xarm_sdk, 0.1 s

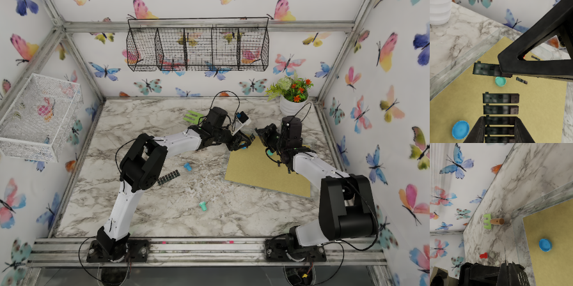R 407 -209 157, 77 40 -49, -26 -51 -82, 1. L 394 -158 112, 13 -87 -47, -92 -28 27, 31. Camera -142 -29 878, 57 0 -82, 0 -100 0
right.set_servo_cartesian([406.7, -209.1, 156.7, -121.1, -17.2, -52.8])
right.set_gripper_position(9)
left.set_servo_cartesian([393.5, -158.5, 112.3, 150.1, -57.3, -47.4])
left.set_gripper_position(283)

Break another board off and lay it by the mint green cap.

right.set_servo_cartesian([393.9, -248.1, 131.3, -121.7, -10.6, -61.4])
right.set_gripper_position(0)
left.set_servo_cartesian([395.4, -158.1, 111.4, 151.0, -57.5, -47.8])
left.set_gripper_position(184)
